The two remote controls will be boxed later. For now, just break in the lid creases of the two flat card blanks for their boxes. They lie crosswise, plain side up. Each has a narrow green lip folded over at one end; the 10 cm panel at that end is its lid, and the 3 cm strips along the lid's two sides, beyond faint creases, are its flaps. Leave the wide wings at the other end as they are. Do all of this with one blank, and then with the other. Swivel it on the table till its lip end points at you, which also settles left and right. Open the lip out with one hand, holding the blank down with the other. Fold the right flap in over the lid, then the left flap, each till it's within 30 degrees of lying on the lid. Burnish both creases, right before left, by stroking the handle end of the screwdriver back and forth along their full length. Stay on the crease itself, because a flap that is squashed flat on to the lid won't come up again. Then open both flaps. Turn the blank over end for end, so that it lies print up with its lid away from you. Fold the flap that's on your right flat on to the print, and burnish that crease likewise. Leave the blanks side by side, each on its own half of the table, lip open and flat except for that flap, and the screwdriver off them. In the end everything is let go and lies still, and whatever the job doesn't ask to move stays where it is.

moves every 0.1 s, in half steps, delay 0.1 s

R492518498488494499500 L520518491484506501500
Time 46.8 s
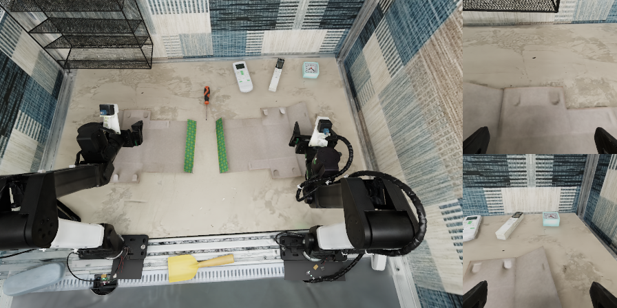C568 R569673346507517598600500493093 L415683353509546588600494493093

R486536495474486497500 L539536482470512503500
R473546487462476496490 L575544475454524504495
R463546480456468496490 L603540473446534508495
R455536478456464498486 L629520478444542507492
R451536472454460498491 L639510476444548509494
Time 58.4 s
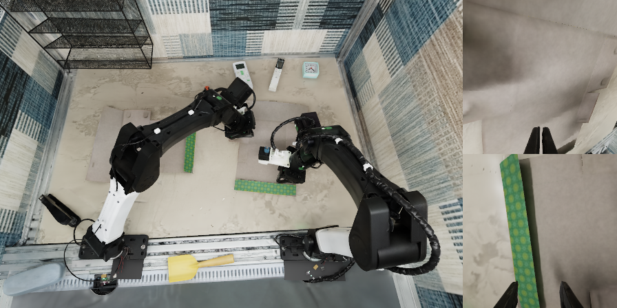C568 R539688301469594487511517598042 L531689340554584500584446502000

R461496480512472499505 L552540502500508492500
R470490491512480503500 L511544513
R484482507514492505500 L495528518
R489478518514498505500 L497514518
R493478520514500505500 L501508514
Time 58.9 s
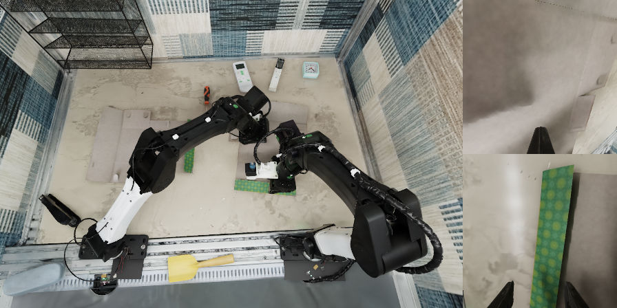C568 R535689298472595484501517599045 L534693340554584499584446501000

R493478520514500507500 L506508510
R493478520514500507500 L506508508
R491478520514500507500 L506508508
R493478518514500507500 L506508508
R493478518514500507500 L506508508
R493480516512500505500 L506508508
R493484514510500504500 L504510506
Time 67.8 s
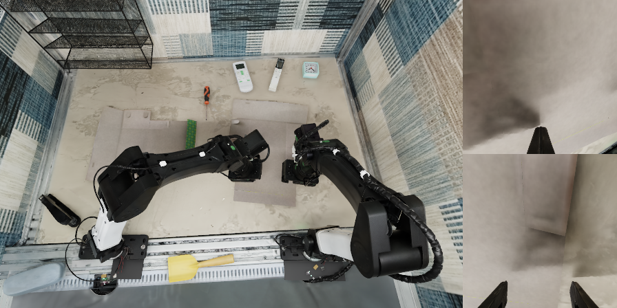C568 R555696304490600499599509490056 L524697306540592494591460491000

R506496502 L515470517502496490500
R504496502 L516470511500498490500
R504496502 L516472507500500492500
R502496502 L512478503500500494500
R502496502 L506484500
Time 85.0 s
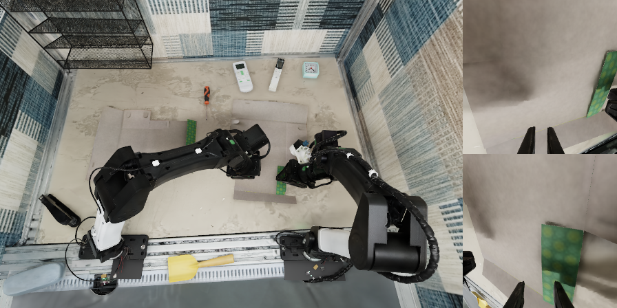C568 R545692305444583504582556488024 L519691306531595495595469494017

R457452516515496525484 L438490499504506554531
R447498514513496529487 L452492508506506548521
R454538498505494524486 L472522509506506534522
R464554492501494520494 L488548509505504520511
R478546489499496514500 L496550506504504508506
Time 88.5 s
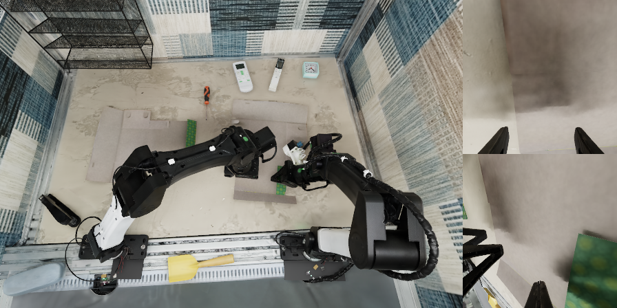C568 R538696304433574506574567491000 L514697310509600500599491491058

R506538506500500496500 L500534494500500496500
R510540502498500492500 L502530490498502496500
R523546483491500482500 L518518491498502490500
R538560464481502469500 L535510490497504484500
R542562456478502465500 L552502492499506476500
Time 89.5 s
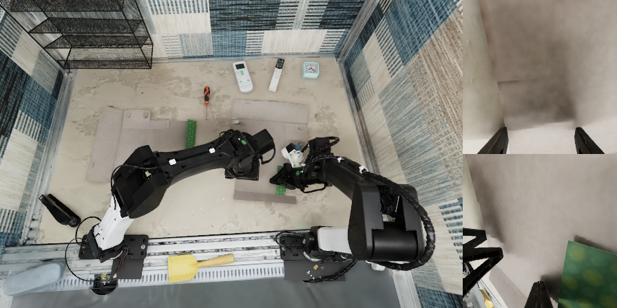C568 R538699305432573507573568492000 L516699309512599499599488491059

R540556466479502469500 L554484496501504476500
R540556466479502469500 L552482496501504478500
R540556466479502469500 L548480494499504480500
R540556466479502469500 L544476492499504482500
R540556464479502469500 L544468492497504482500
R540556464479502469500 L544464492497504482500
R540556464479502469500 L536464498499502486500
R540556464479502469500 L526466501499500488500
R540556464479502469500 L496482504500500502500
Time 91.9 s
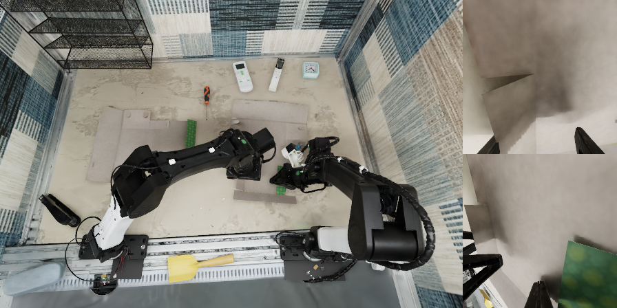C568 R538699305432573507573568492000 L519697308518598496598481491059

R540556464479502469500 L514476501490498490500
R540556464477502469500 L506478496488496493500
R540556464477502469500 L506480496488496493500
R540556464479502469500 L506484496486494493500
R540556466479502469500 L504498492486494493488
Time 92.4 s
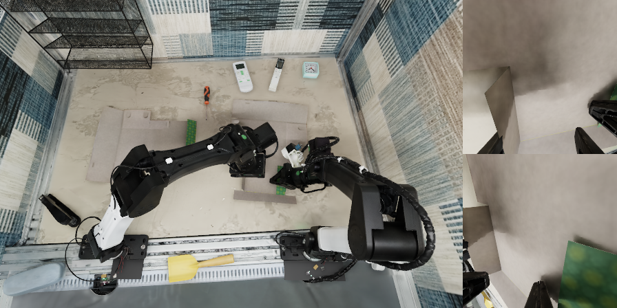C568 R538699305432573507573568492000 L522693308525596490596475492056

R540556466479502469500 L504508490486494493488
R540556464479502469500 L508512490486494489483
R540556464479502469500 L512514493485494487489
R540556464479502469500 L512518495487494485486
R540556464479502469500 L516518499487494483491
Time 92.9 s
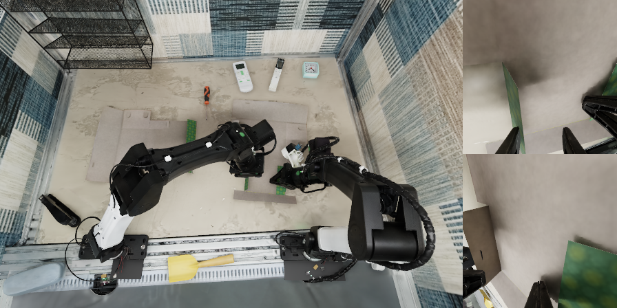C568 R538699305432573507573568492000 L523693307529595485595470496034

R531546473483502475500 L520524499491494484493
R523534483487502481500 L522526499495496484500
R504506494492502496500 L516530493496496490500
R488476507497500512500 L509532488498498494500
R498464496492500502500 L504522490
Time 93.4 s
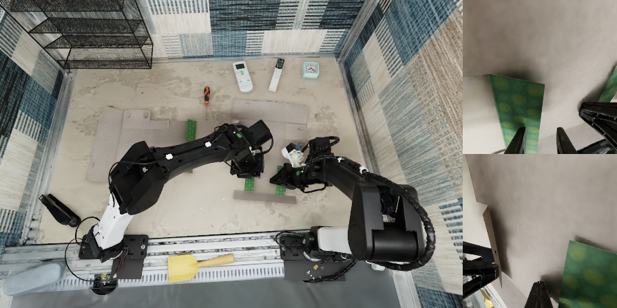C568 R538699304432573506573568492000 L525696307535592483593464498027

R507450484486502495500 L502512494
R508436498494502494500 L504496496
R508434510502502494500 L502488494
R507464514502502494500 L496466494498502500500
R507490512 L488444495
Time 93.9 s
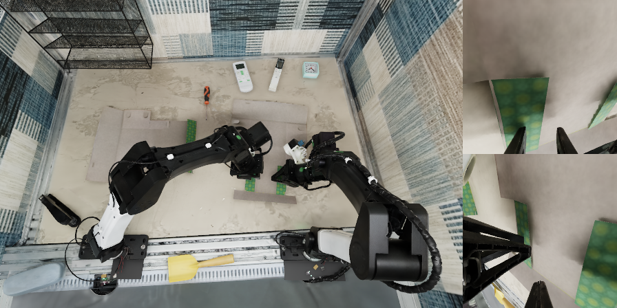C568 R538688305432573507573568493000 L524697307535592483593464499027

R506504508 L482420507510520490500
R506504508 L475408515523538483500
R506504508 L441430529535550476507
R506504508 L406462542543556474507
R506504508 L417502522525532489505
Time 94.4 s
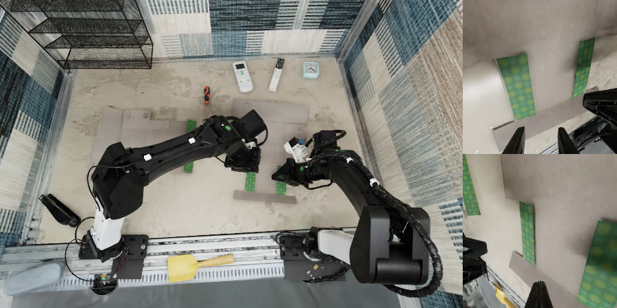C568 R538688305432573507573568492000 L516682309541590488587457477033

R506504508 L460520506506510498500
R506502508 L504522496
R504500508 L509524488
R502500506 L504524492
L502524494
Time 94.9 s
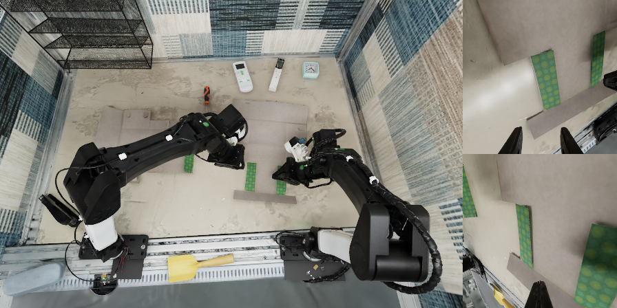C568 R539688305434575506574567491000 L510681311542590490586457471034

L502524494
L502524494
L502522496
L504518496
L504514498
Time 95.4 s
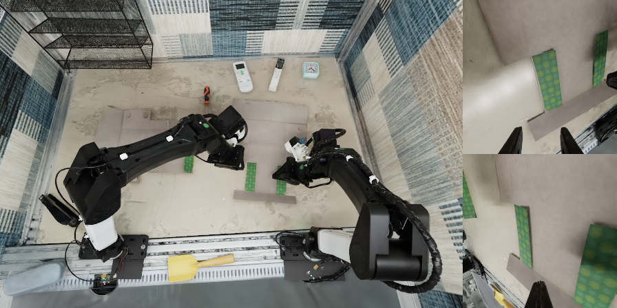C568 R539689305434575506574566491000 L510683311542590490585457471034

L502514496
L498510498
L498506498
hold
hold
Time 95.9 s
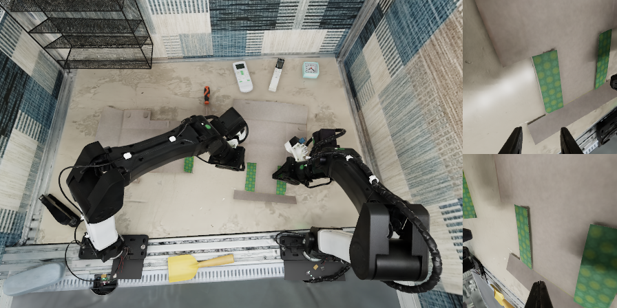C568 R539689305434575506574566491000 L511684311542590489586457472034

hold
R500496508504500500500 L453494516521532489506
R499492514506500498500 L408488534543564478506
R490494536510506492514 L372480542555576470509
R484498555515512487506 L371452556562578463506
R460494592529518477506 L392444551564578459509
R442486624541524470500 L402454540562580463506
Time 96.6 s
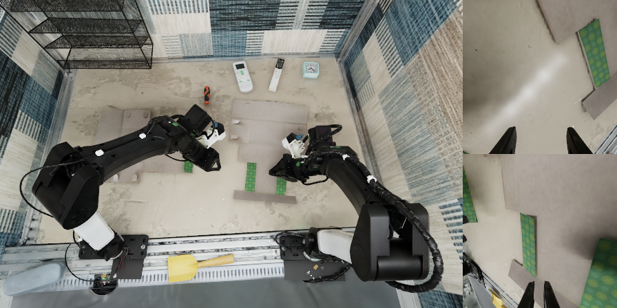C568 R535688310438578510578563494004 L486686316548587492567458439047

R435476661556534460509 L405470522560590465508
R439468689566546453507 L407476512560598465505
R440466687568544453511 L411470516558592465507
R436464675566536453507 L413464518554582466505
R435464661562530455510 L413466516547570468507
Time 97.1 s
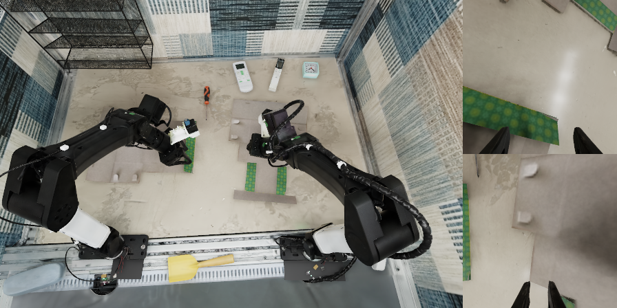C568 R516686336463584540592540503020 L465685323560580493525473407059

R431462653560526455506 L415468514543564472505
R429460649560524457510 L419474514537558474507
R429458647560522457507 L421478510533552475500
R426456643560518459510 L433480513525540479505
R424454641558516461507 L443480511519530483500
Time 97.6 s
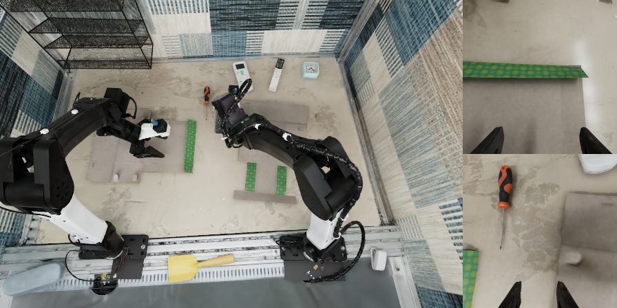C568 R496684361487575565599513505034 L446684330567574493497494400068

R422468635553514468508 L461480510513518487500
R420484629549512478505 L473478511508510490500
R455518608537510488500 L492478500502504492500
R488544594526510497500 L504480494498502494500
R513542565516510499500 L506482490496500494500
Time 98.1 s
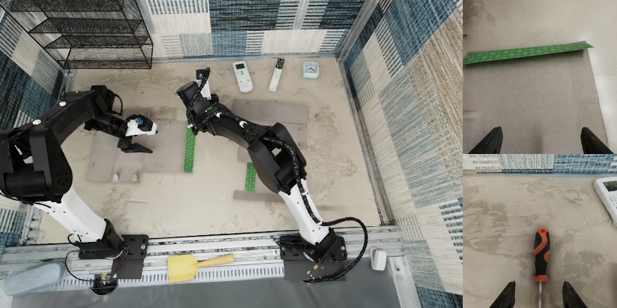C568 R479690381496562579600499506042 L440684333568573494490501400069

R518528551514510503500 L506482490494500494500
R514490537514508505500 L504482490494500494500
R505462524516506505500 L506482490494500494500
R503456522516506505500 L506482490494500494500
R503458520516506505500 L504482492496500494500
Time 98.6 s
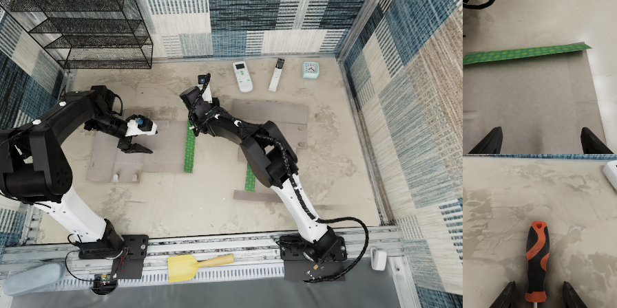C568 R481697384498563578600497504042 L440683332569572493491499400069

R503458520516506505500 L504486496
R503458520516506505500 L502490498
R503458520516506505500 L500494500
R503458520514506505500 L500496502
R503460518514504505500
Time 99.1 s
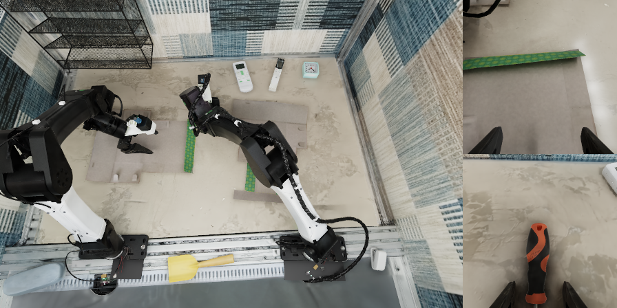C568 R481696384499561579600498503042 L441682332570571492490498400069

R503466514510504504500
R501470512508502504500
R504478508
R502480506
R504482504
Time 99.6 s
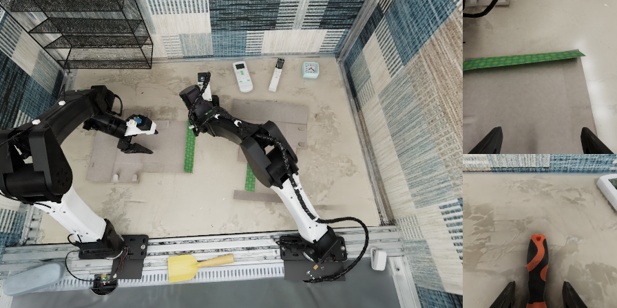C568 R480694386499558582600499502042 L441682332570571492490498400069

R502486502
R500494500
hold
R500508498
R502510498
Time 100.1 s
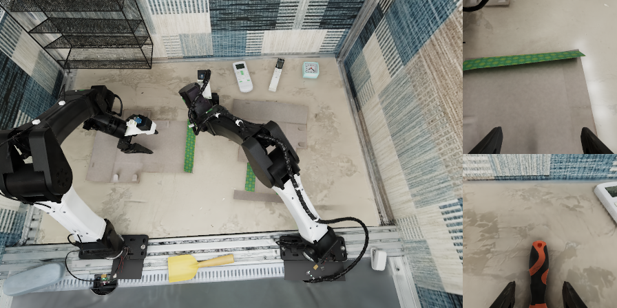C568 R480691386498556583600500502042 L441682332570571492490499400069

R502508498
R500508498
R500508498
R500508498
R500508498
R500508498
R496516500
R490524502500502500500
R496542500
R504560498496502498500
R508570496496502496500
R508576492492502494500
R506566492494502494500
R504550494494502496500
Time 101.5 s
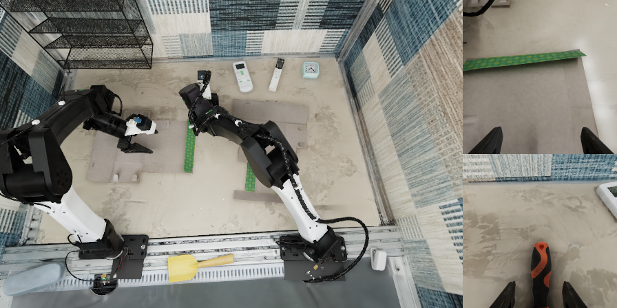C568 R480693387498556583600501502042 L441682332570571493490499400069

R504542496496502496500
R504542496
R504542496
R504542496
R504542496
R504538496
R504528496
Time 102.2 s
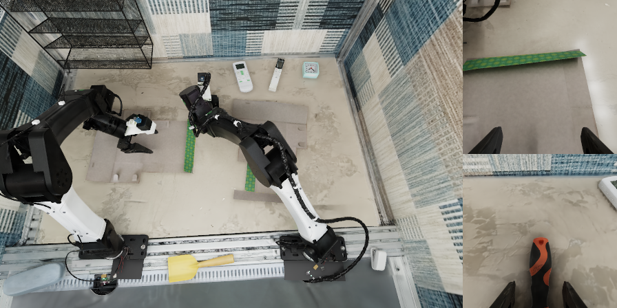C568 R480697387499557582600499502042 L441682332570571493490499400069

R504512498
hold
hold
hold
hold
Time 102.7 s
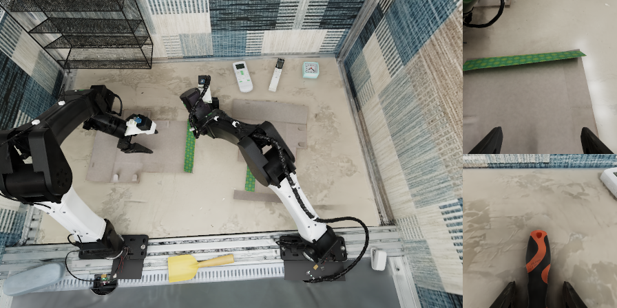C568 R480698387500557582600499501042 L441682332570571493490499400069

hold
hold
hold
hold
R502506498498500500471
R502516496498500500471
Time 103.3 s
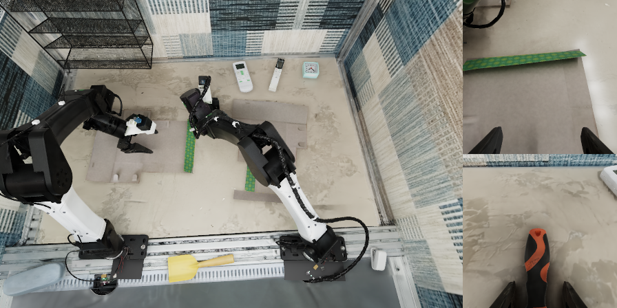C568 R480699386500557582600499501024 L441682332570571493490499400069

R500512498498500500470
R498506500498498500482
R496498500500498500483
R494488502500498500483
R496476500
R498462498498498498490
R496434494 L502498498500498500500
R492406492 L506498498500496502500
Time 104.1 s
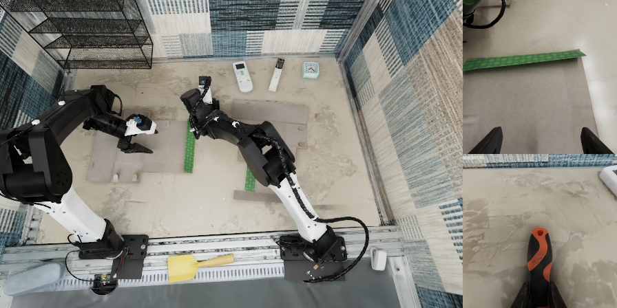C568 R481699386500557582600499501017 L441682332570571493490499400069

R501412470492504502490 L518500505492482504500
R508420450490510510490 L528506509484468505500
R536428406473530523490 L556512505472454505493
R562442365457548532490 L578514500466444506493
R593454352440564541490 L594514492462440506489
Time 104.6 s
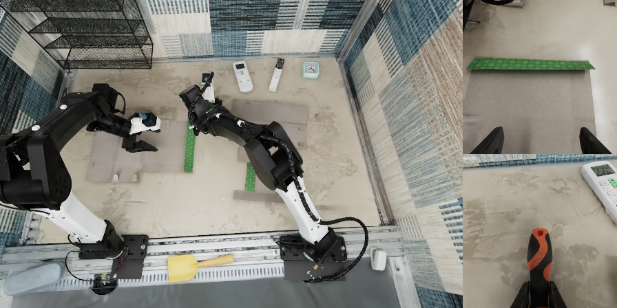C568 R486690376506567574599504489017 L448681332569572498507491401063

R613464353432576549490 L599512490460436508493
R615472355428576553490 L599512490460434508489
R613480355426576553490 L599516486458434508492
R605480353424572553490 L599526484455432512488
R589474350425566555490 L601536483453430514492
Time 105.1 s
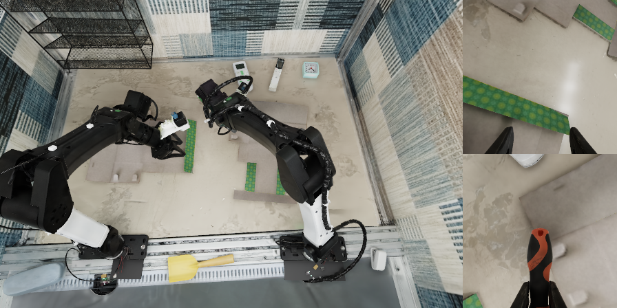C568 R507684354507590542579521442017 L469682325565576499538467413046

R583470350425562557490 L609528487455428514488
R583466350423560557490 L617516491457426512492
R583464352423558555490 L621518489455424514486
R581464351423556555490 L627522488453422514490
R582468358430554553490 L631528480451420518485
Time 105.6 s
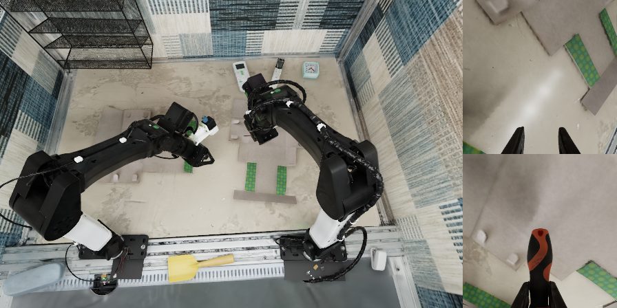C568 R530679332483598504536510407017 L495684316556583498570451448023

R582468366434552551490 L631534470449418520490
R575482393450542542490 L639532470453424520487
R566498417462532534490 L640530468455430518492
R541516442473516521490 L627538478467448513489
R520526457481506513490 L609546483480464507495
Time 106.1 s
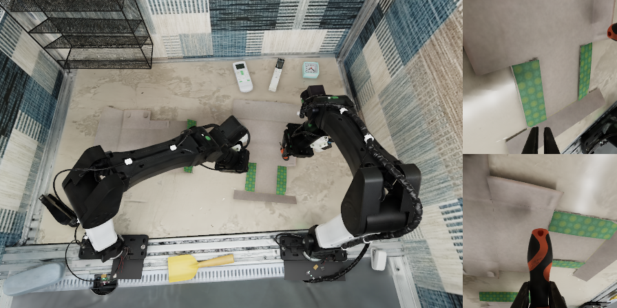C568 R548680321466594492506494400017 L523685309552585495584448486000

R495510468488496509490 L556562491490482506500
R483496473490494510490 L516572497498494506500
R481488477490494510490 L502548506
R485488477490494510490 L504528510
R485488477490494510490 L505522512
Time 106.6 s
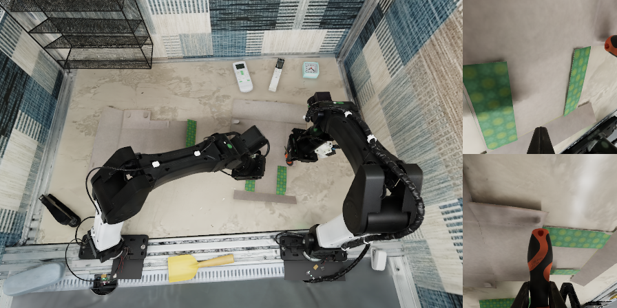C568 R549683319466594491506493400017 L528691306550586493586449493000

R485488477490494510490 L505522512
R483488477490496510490 L505522512
R483488477490496510490 L505522512
R485488477490496510490 L505522512
R489490479490496508490 L508518510
R493492486492498504490 L508512508
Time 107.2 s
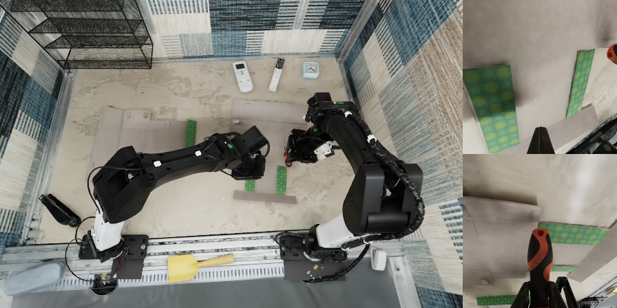C568 R548682318463592488508491401017 L528693306549587493587451493000

R494496492 L508502506
R498500496 L506496504
L504496502
hold
hold
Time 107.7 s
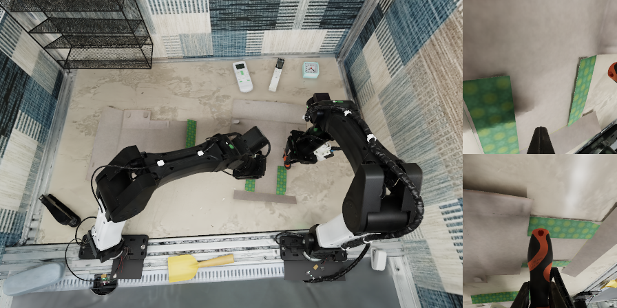C568 R547681316462592486509488401017 L529693307550587494586450493000

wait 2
R492510502 L494514504500500498500
R482518501502502500490 L490528508502502498500
R480524499 L490540504
R484528497 L488548491
R492526496498502500490 L483560483494502508500
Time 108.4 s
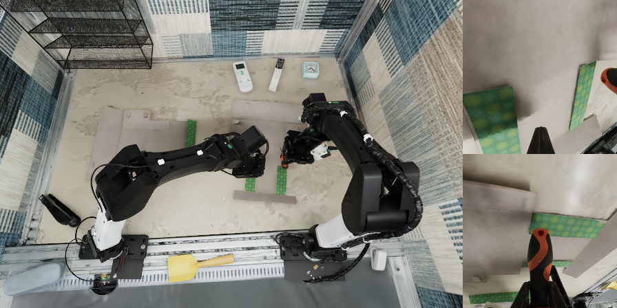C568 R545683316463592486510489401017 L529697309551586496586449491000

R496524498 L475568481491500514500
R502522496498504500490 L441590469487498531500
R506522494498506500490 L406612452480498547500
R509520488494506498490 L388630445478498555500
R511518486492506498490 L373648436473496563500
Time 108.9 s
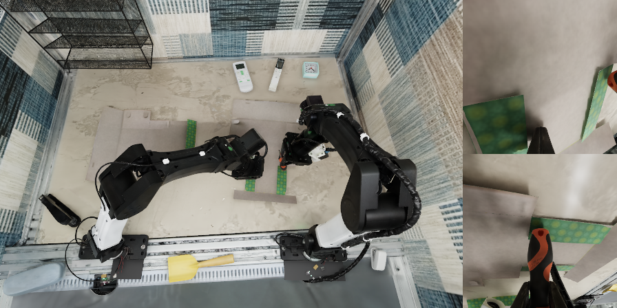C568 R545685316463592485510488401017 L529699309551586495586449492000

R504518462486504497490 L390632443478498555500
R499518436482502495490 L402616450480498549500
R496516418484504497490 L402618452480498549500
R494514402486504497490 L402618452480498549500
R495516392484504495490 L402618452480498549500
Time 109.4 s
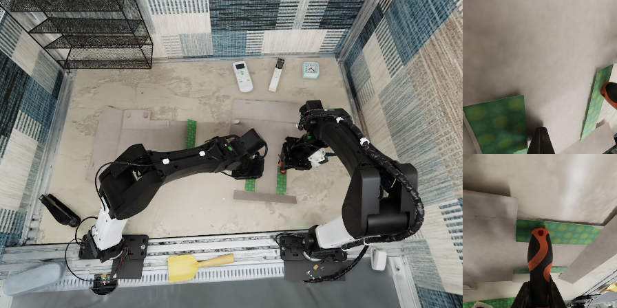C568 R544685310462591484509487401017 L529699309551586495586449492000

R495516392484506495490 L402618452480498549500
R497516398488506495490 L402618452480498549500
R498516404490504496490 L400618451480498551500
R497512424496502498490 L402618452480496551500
R499510444500500498490 L400618451480496551500
